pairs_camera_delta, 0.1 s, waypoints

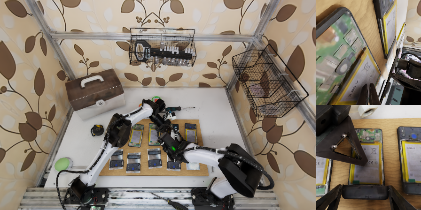R 88 209 903, 4 -5 100, 100 6 -4, 72. L 79 176 955, 66 74 13, 45 -25 -85, 2. Camera 894, 1 -61 -79

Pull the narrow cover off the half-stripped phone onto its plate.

R: position x=+1 y=+2 z=+1 rotation rx=-0.2 ry=+0.5 rz=+0.1 grip=-41 | L: position x=-9 y=+20 z=+20 rotation rx=+0.4 ry=-4.3 rz=+3.5 grip=+1
